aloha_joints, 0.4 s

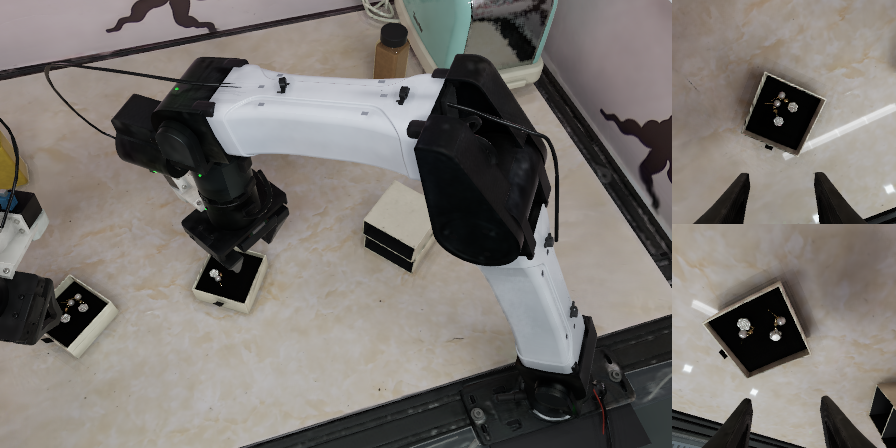R joints 52 119 103 -76 0 19, 249 -4 93, -3 -4 -100, 52 -85 2, 49. L joints -11 70 51 -57 4 14, 232 246 107, 23 -11 -97, -44 -90 0, 49. Camera -107 -4 700, 50 -16 -85, -29 -96 0
[-0.192, 1.216, 0.890, -0.991, 0.078, 0.248, 0.52, 0.905, 2.077, 1.790, -1.324, 0.002, 0.327, 0.53]

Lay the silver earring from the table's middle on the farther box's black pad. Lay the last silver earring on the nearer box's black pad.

[-0.192, 1.216, 0.890, -0.991, 0.078, 0.248, 0.53, 0.909, 2.041, 1.797, -1.343, 0.004, 0.332, 0.53]
